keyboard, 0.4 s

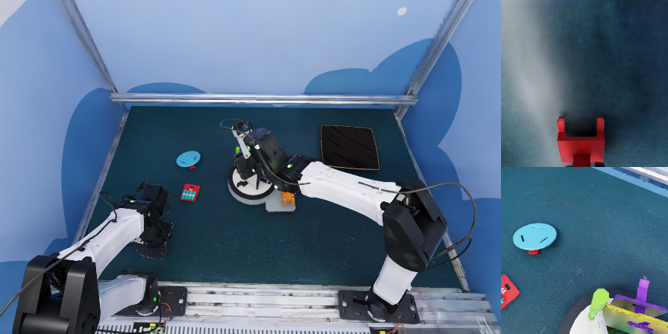R -28 651 489, -46 57 68, 83 0 56, 30. L -261 822 271, -1 100 0, 25 0 97, 9. Camera 847, 0 82 57, 100 0 0

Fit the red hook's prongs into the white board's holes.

L> r23 x9
